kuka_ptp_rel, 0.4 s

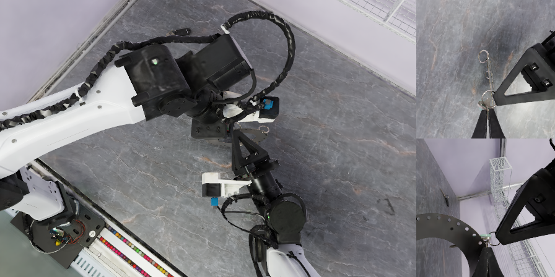R joints 39 118 45 81 -22 -75, 346 61 163, 47 87 13, 11 -21 97, 2. L joints -28 99 94 -60 9 30, 353 89 196, 28 -33 -90, -86 -51 -9, 2. Camera 169 7 769, 22 16 -96, 58 -81 0

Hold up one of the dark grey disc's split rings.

R: PTP_REL {A1 0.35, A2 -0.07, A3 -0.18, A4 0.21, A5 0.36, A6 -0.07}
R: GRIP(0.0)
L: PTP_REL {A1 0.31, A2 -4.31, A3 -7.98, A4 7.21, A5 -0.55, A6 -3.74}
L: GRIP(0.0)
